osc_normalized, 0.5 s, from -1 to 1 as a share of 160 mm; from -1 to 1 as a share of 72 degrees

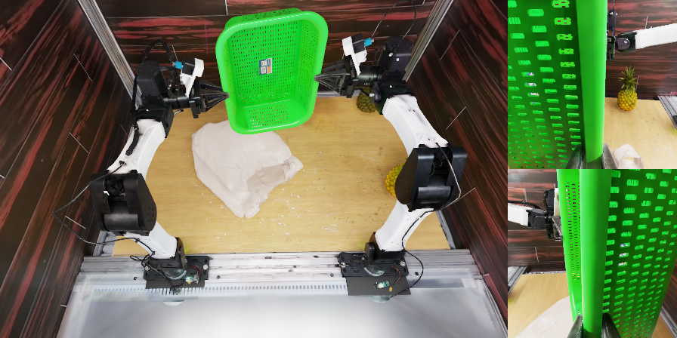R 414 -129 393, 9 100 -2, 100 -9 1, 11. L 373 130 377, 13 -99 -2, -99 -13 -1, 12. Camera -179 42 884, 52 2 -85, -1 -100 -3

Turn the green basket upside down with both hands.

[-0.075, 0.000, 0.090, -0.047, -0.583, 0.014, 1.00, 0.067, 0.003, -0.089, 0.052, -0.586, -0.014, 1.00]
